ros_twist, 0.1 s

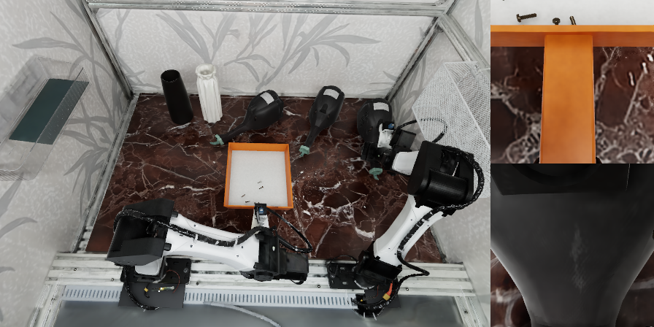R 457 -442 13, 72 -8 -69, -12 -99 0, 76. L 91 6 83, 61 1 -79, 1 -100 -1, 28. Camera -128 41 832, 53 1 -85, 3 -100 0

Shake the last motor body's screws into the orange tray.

right_twist: {linear: {x: -0.005, y: 0.002, z: 0.001}, angular: {x: 0.00, y: 0.00, z: 0.00}}
right_gripper: {position: 0.075}
left_twist: {linear: {x: 0.000, y: 0.000, z: 0.000}, angular: {x: 0.00, y: 0.00, z: 0.00}}
left_gripper: {position: 0.000}
